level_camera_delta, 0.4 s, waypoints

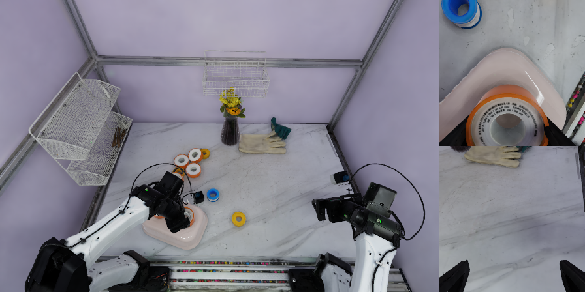R 373 690 342, -11 71 69, 99 0 16, 95. L -129 786 325, 30 94 14, 42 0 -91, 67. Camera 880, 0 76 65, 100 0 0

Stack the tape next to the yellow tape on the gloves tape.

R500500500500500500501 L500497500500500500529
